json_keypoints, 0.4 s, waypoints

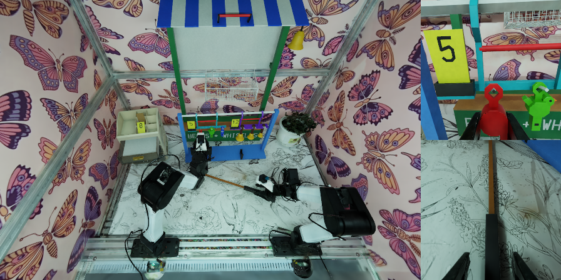R 251 -177 40, 29 76 -59, 93 -36 0, 42. L 462 112 216, 99 5 12, 6 -100 -3, 24. Camera -115 62 903, 63 0 -78, -1 -100 -1
{"right": {"points": [216.2, -267.7, 110.6, 222.0, -166.0, 40.2, 279.6, -188.1, 40.0]}, "left": {"points": [343.6, 105.5, 201.5, 463.7, 89.6, 215.6, 461.3, 133.9, 216.8]}}

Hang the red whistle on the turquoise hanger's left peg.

{"right": {"points": [216.2, -267.7, 110.5, 221.8, -165.7, 40.3, 279.6, -187.8, 40.1]}, "left": {"points": [356.7, 107.7, 194.9, 476.6, 92.3, 208.0, 475.1, 131.3, 209.1]}}
